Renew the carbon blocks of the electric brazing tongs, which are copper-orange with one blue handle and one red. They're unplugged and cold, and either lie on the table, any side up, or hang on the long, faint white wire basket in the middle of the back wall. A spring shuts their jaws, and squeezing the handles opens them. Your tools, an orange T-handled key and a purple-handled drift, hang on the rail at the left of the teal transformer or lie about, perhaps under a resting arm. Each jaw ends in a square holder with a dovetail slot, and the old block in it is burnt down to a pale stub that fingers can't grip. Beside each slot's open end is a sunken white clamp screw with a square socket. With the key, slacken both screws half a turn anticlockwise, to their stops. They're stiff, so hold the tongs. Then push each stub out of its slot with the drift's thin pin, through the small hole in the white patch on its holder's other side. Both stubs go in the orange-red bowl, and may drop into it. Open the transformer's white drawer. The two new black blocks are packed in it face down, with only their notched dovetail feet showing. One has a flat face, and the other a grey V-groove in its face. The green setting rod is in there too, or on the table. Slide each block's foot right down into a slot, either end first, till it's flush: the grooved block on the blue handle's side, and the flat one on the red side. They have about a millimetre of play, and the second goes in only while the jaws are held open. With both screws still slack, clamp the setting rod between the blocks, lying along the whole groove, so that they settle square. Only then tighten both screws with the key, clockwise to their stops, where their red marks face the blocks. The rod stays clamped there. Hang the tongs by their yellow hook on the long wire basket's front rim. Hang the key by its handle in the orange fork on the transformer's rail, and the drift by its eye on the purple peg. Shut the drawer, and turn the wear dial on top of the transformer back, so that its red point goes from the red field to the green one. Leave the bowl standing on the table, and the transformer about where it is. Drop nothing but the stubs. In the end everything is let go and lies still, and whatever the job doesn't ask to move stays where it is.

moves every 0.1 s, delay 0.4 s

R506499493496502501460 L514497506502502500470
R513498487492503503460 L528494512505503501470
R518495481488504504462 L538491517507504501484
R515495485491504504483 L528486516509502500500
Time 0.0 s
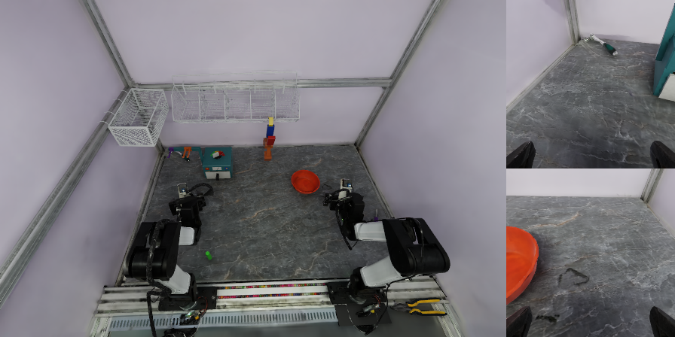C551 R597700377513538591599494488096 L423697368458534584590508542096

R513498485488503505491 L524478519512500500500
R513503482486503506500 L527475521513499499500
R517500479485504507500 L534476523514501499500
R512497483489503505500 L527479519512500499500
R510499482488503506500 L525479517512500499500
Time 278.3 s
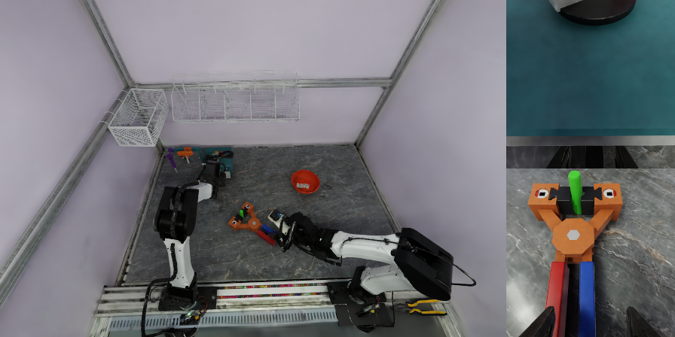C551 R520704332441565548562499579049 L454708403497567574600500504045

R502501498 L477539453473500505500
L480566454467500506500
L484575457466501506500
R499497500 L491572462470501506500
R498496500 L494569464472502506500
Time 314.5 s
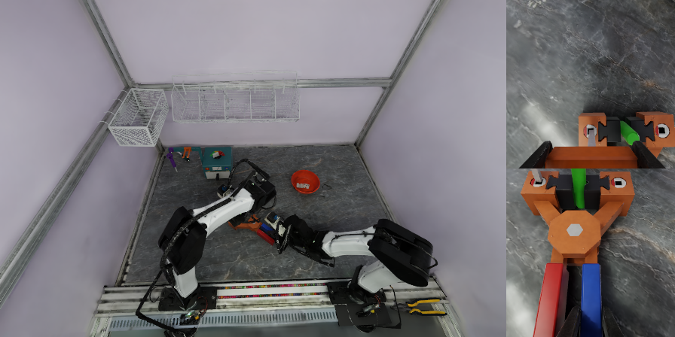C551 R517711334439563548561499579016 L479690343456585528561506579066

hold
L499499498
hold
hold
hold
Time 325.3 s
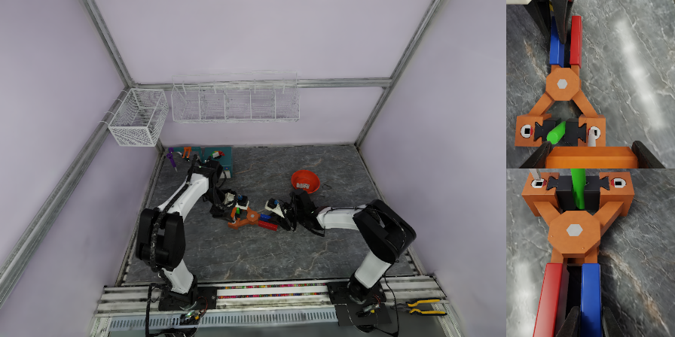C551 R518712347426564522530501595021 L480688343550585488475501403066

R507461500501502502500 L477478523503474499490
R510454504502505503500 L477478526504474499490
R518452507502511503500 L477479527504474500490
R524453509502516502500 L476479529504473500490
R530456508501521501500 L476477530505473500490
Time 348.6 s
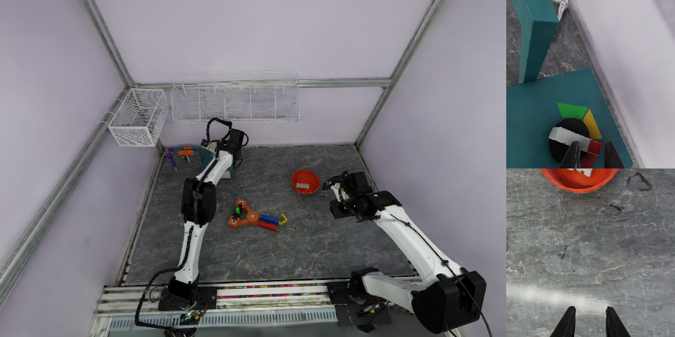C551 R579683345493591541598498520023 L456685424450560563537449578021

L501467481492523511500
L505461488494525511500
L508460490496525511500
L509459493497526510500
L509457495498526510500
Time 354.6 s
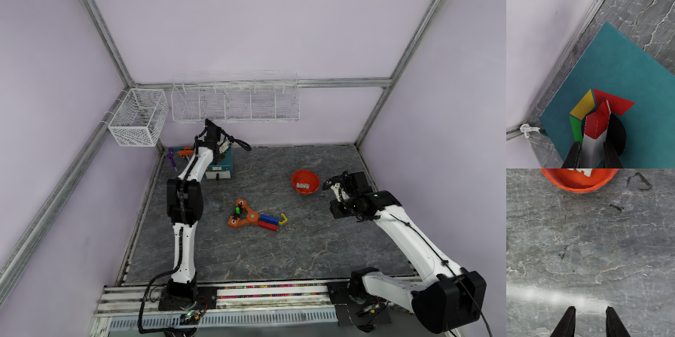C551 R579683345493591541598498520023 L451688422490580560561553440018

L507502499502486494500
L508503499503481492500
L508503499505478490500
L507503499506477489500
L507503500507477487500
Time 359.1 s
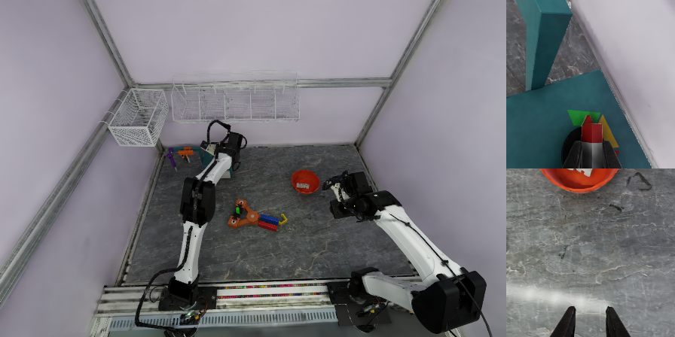C551 R579683344493591541598498520023 L454688423448559562540454579017

L504504496500499497500
L504504496
L504504496
L504504496
L504504496
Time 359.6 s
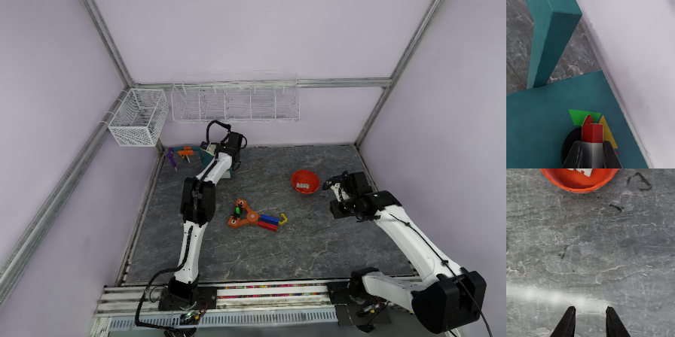C551 R579683344493591541598498520023 L454688423448560561537451579017

L504504496
L504504496
L504504496
L504504496
L504504496
L503501498498501499514
L502500499498501499511
L502496499497503500507
L501495498495504503500
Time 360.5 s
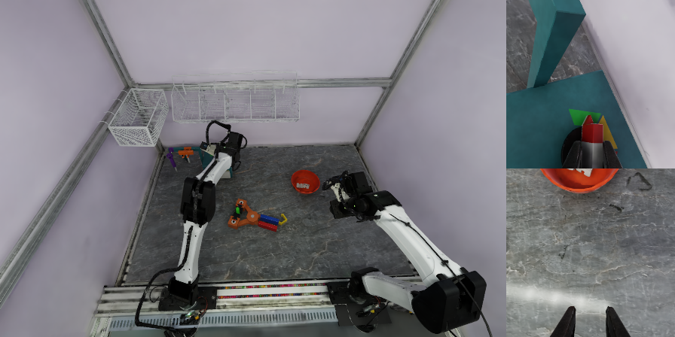C551 R579683344493591541598498520023 L454688423448560561536451579017

L502488498494505504500
L502480498495506504500
L501471495495507505500
L501463492496507505500
L505462489495512508500
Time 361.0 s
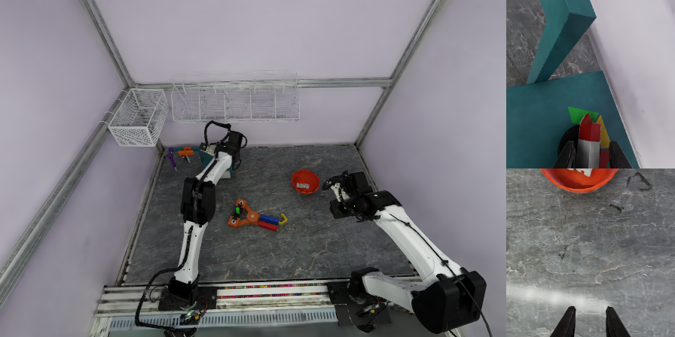C551 R579683344493591541598498520023 L454688423449561561530447579028

L508462487494516511500
L510464483491521513500
L512465478488525515500
L514467476486527516500
L513469477486528517500
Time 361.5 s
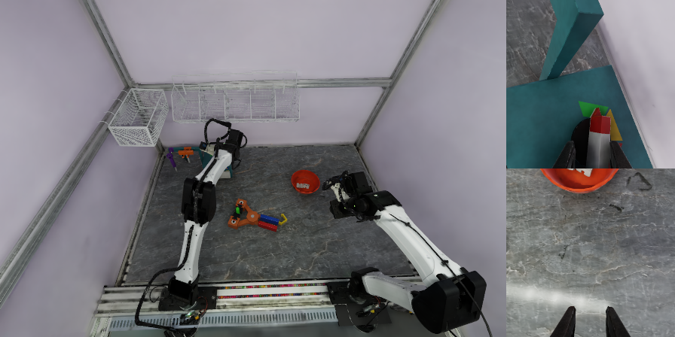C551 R579683344493591541598498520023 L455688420450566556533454583029

L513469481488529516500
L513463484491529515500
L514463484492530515500
L515461486493530514500
L515460487494531513500
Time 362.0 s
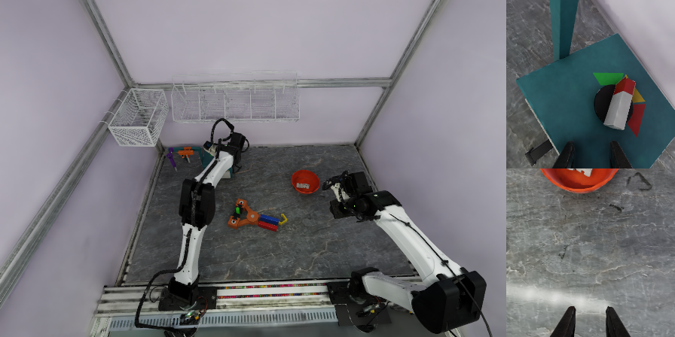C551 R579683344493591541598498520023 L459690411456573552555476580029

L515462487494531513500
L514462487495531513500
L515461488495531512500
L515460488496532512500
L515461488496532511500
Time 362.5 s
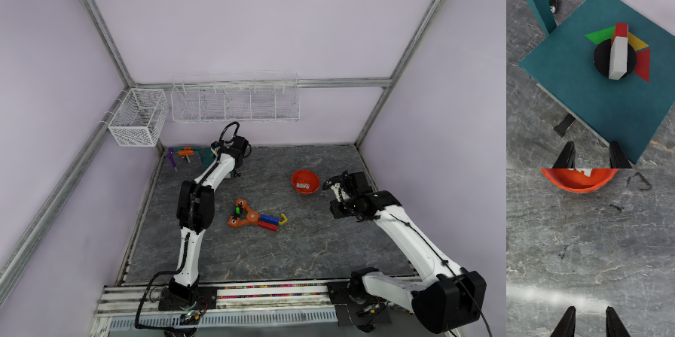C551 R579683344493591541598498520023 L464691403462580547576499564029

L514463487496532511500
L515463488497532510500
L515464488497533510500
L515465488497533510500
L515465489498534509500
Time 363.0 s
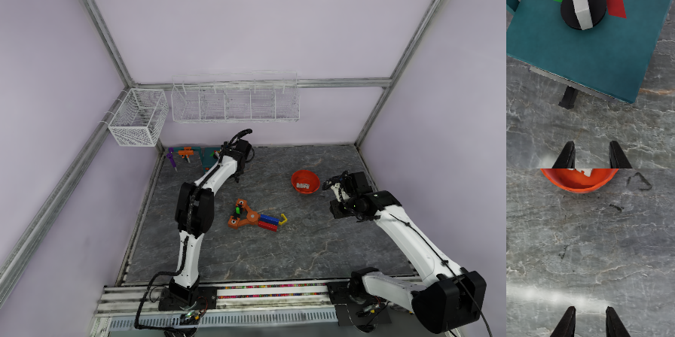C551 R579683344493591541598498520023 L469692395467585542591516538029

L515466488498534509500
L515467488498534508500
L515467489498534508500
L516467489498534507500
L515468488498534507500
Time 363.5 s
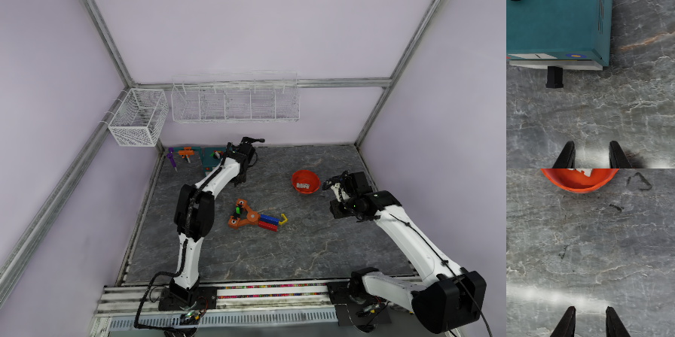C551 R579683344493591541598498520023 L473693387472589536596527505029

L515469487498535506500
L515470487498535506500
L516470488498535505500
L516470488499535504500
L516471488499536504500
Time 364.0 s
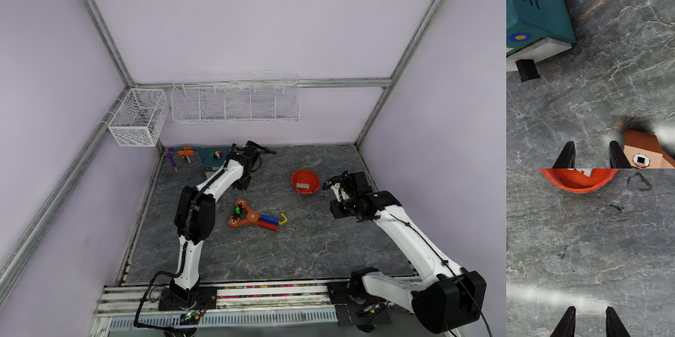C551 R579683344493591541598498520023 L478693379477593529590532471029

L516471488499536503500
L516472488499536503500
L516473487499536502500
L516473487498536501500
L516473487498536501500
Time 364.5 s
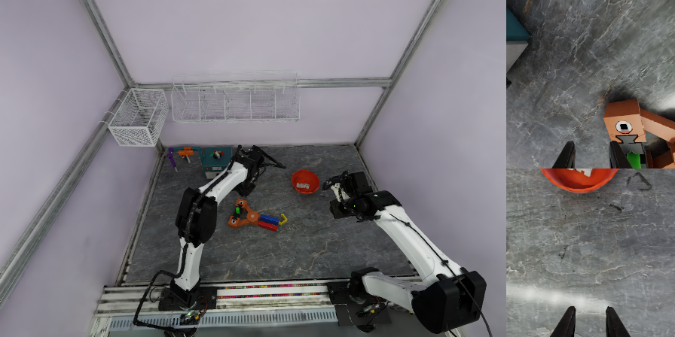C551 R579683344493591541598498520023 L483694372480596522575529440029

L516474487498536500500
L517474488499537499500
L518475488499537498500
L518475488499537498500
L518476487498537498500
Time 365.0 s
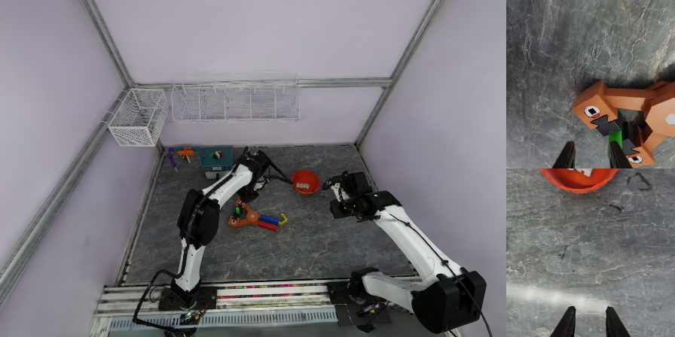C551 R579683344493591541598498520023 L488695364483598514553521418029

L518477487498537497500
L518478487498537496500
L519479488497537496500
L518482488497536495500
L518484490498534495500
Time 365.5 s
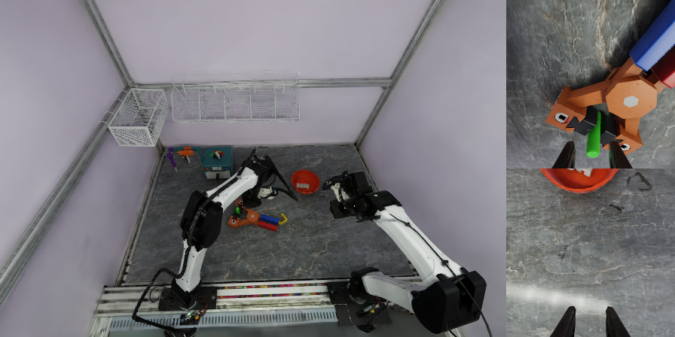C551 R579683344493591541598498520023 L493695357485599507524510403029

L514486495500528495500
L510491501502521495500
L507494504503517495500
L506497506504514495500
L507498507505513495500
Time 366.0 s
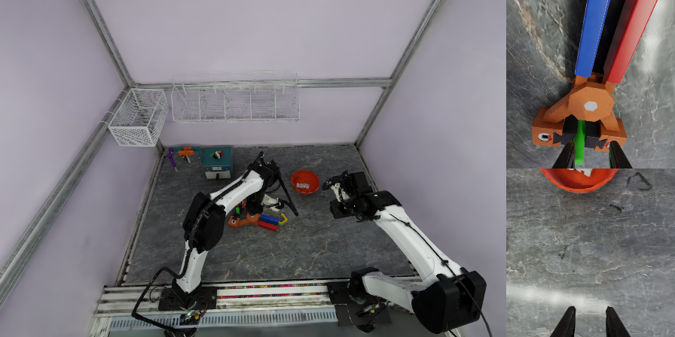C551 R579683344493591541598498520023 L498695349486599498490497401029

L508497509506512494500
L508497510506511494500
L508496511506511494500
L509493511506511494500
L509492511506511494500
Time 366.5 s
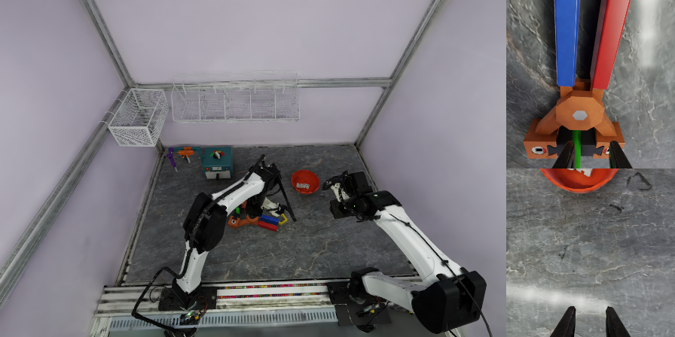C551 R579683344493591541598498520023 L498698347486599496483493402029

L509490510506511494500
L508490509506511495500
L508489509506510495500
L507489509506510495500
L506489509505509495500
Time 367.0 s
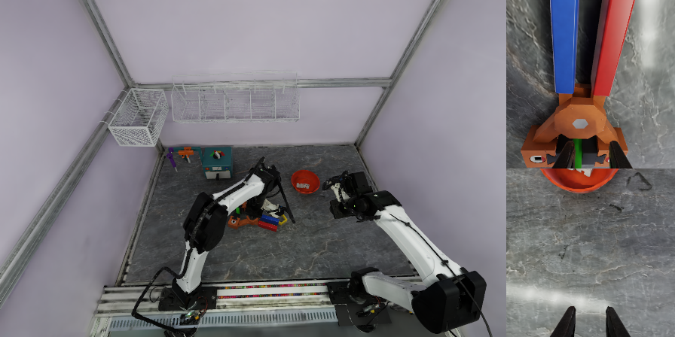C551 R579683344493591541598498520023 L498700347487599496482494402029

L504489506504508496500
L503489504504506497500
L502490502503504498500
L500494501
hold
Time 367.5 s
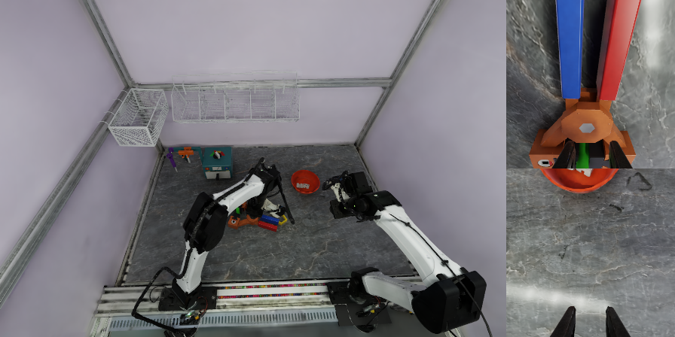C551 R579683344493591541598498520023 L500701349489599499477496403029

L499502500
L499502500
L499502500
L499502500
hold
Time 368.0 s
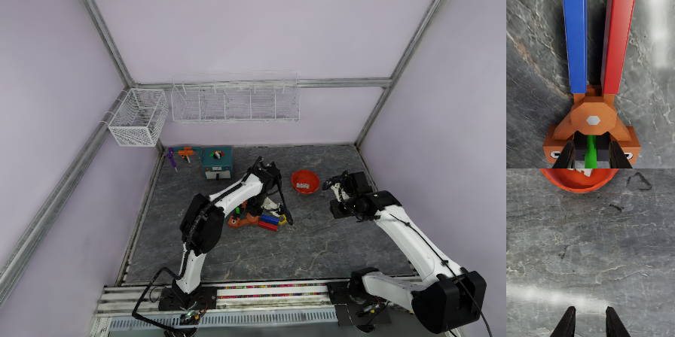C551 R579683344493591541598498520023 L501698350492600502472500404029

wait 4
L500503499499500501540
L501505498499500501540
L502507498499501501525
L503509497
L502514498
L502517499
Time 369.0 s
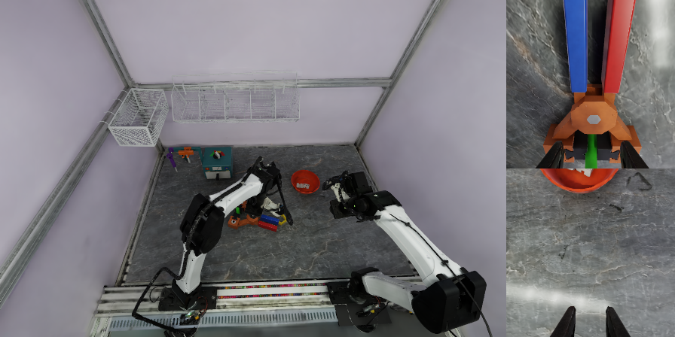C551 R579683344493591541598498520023 L500698350492600503472500404057

L501521501
L501522502
L502518502
L502516503
L502514504
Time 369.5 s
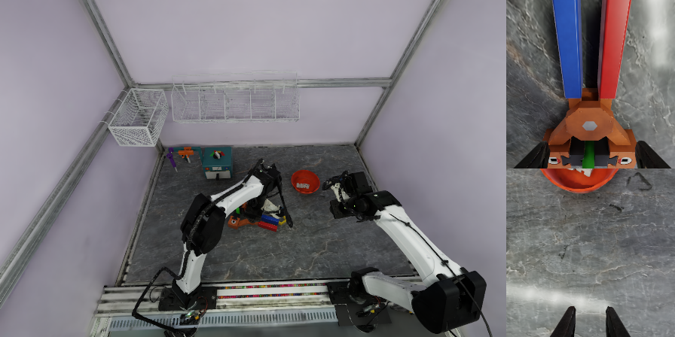C551 R579683344493591541598498520023 L500700349491600502471499404072

L501515503
L501513503
L501513502
L501513502
L500514502
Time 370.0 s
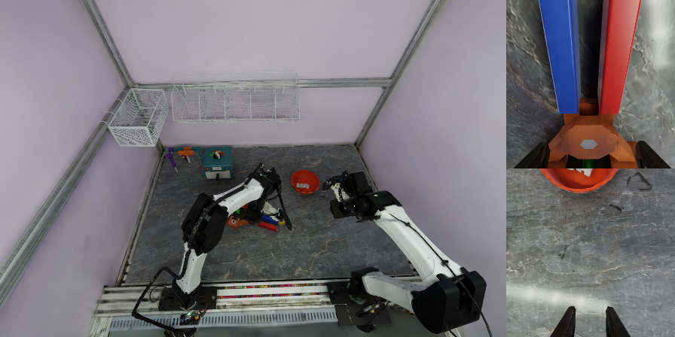C551 R579683344493591541598498520023 L500705348491600502471499404072

L500513502
L501510502
L501507501
L501506501
L500506501
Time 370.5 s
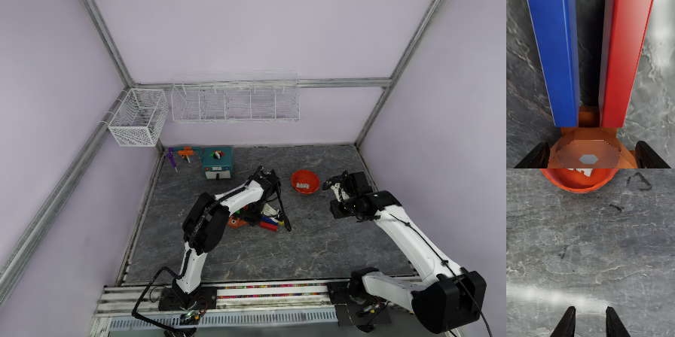C551 R579683344493591541598498520023 L500708348491600502471499404072

L500505501
L500504500
hold
hold
hold
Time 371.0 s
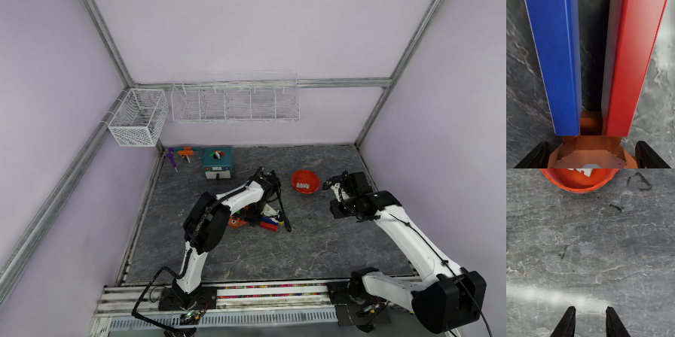C551 R579683344493591541598498520023 L501710349491600502471499404072

hold
L499499500500501500460
L498499501500501500460
L498499501500501500467
L498499500500501500471
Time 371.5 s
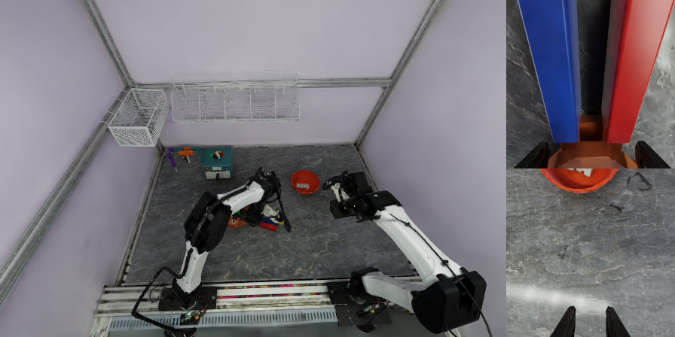C551 R579683344493591541598498520023 L501711349491600502471499404072

L498498500500501500471
L498496500500501500471
L498486501
L498476500
L498462501500500499490
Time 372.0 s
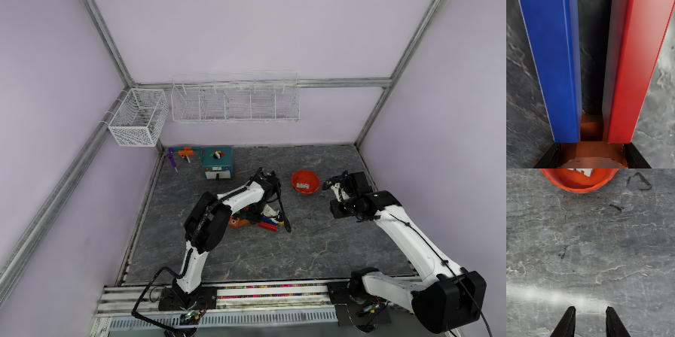C551 R579683344493591541598498520023 L501711349491600502471499404050

L499448502
L502441508503496493490
L502440511505493490490
L501443514506489485490
L503443517507487481490
L507444521508485477490
L510445524510484475490
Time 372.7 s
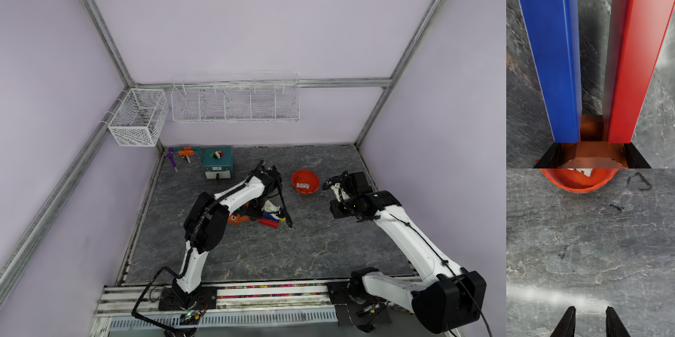C551 R579683344493591541598498520023 L501702350491600501471499404050

L514446526511484473490
L517446528512485471490
L519446530512485469490
L520447531512486469490
L520449531512487468490
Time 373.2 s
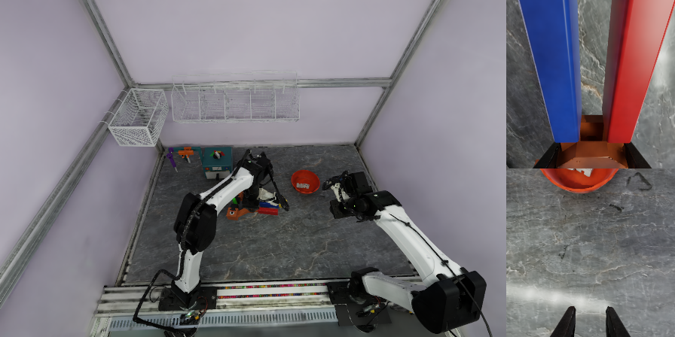C551 R579683344493591541598498520023 L499692356506600504486505401050

L520449531513488468490
L521448533514489466490
L523444535515490465490
L524440538517491464490
L525437540518492463490
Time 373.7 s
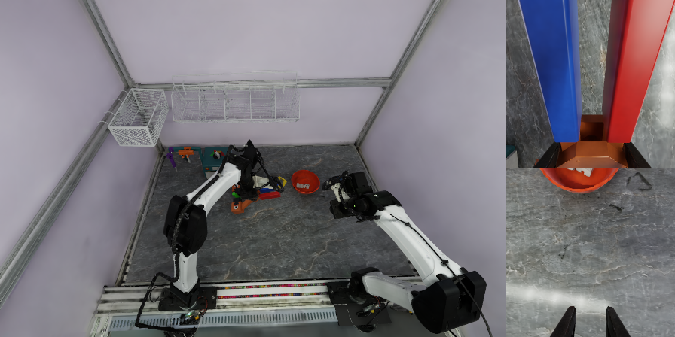C551 R579683344493591541598498520023 L500685365529595514507512401050

L526435541519494462490
L524437532518497469490
L524434533519498469490
L522435525518500474490
L521435528519500472490
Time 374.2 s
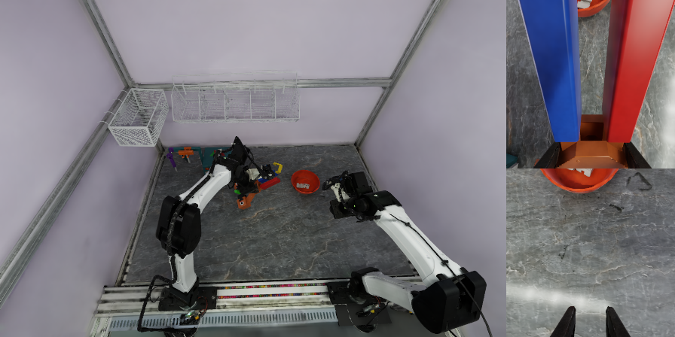C551 R579683344493591541598498520023 L502683374549584524526513404050

L520435532520500470490
L520435536521500467490
L519436531521502472490
L520436531522503472490
L521440532522504472490
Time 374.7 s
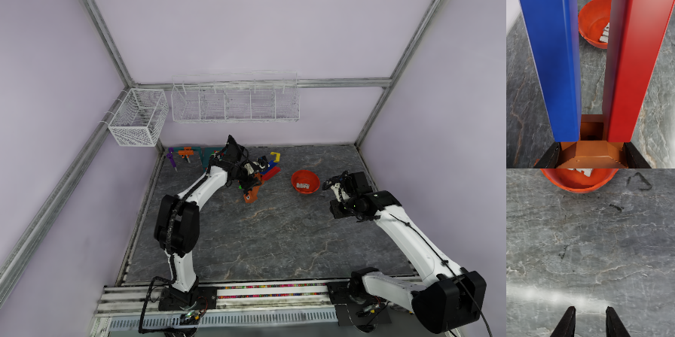C551 R579683344493591541598498520023 L504680381562571533536511407050

L521444534522505471490
L519446536522506471490
L517444536523507471490
L517441534525508471490
L517439532527509472490
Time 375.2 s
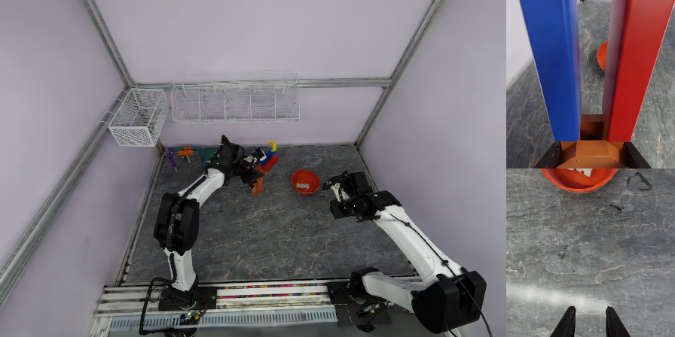C551 R579683344493591541598498520023 L507676390573554541543511410050

L515437530528509475490
L514434529528509478490
L511427522527508482490
L509421514527507485490
L507421507526507487490
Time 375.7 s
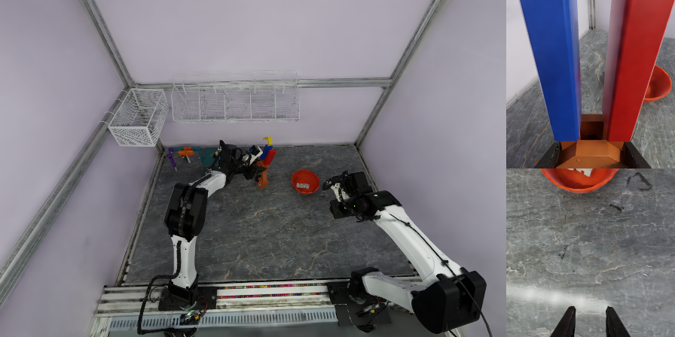C551 R579683344493591541598498520023 L510682401582536544545505411050

L507425505525507489490
L506428504523506490490
L506430505523505490490
L504437511522504491490
L503447514519503493490
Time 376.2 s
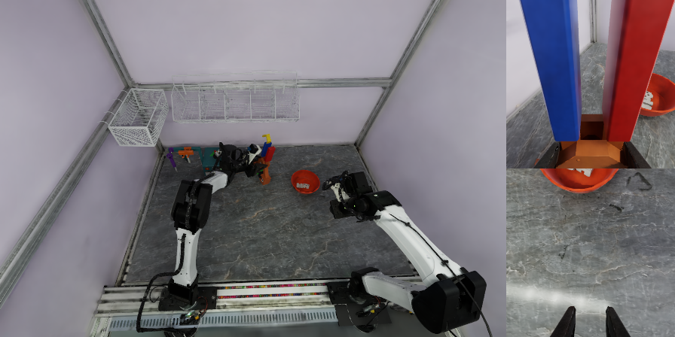C551 R579683344493591541598498520023 L511683407586526544544504410050

L501461516515501495490
L500477512511500497490
L500493511507500498490
L500501511505500499490
L500500514505499499490
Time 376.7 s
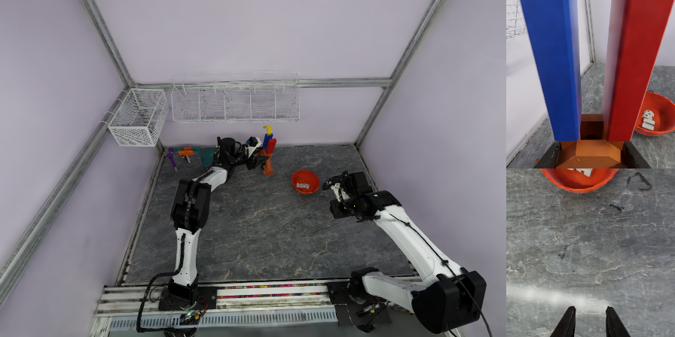C551 R579683344493591541598498520023 L513669410589515542540513409050

L500496514505499499490
L499494514506498499490
L499493511506499499490
L499495508505499499490
L500497506504499499490
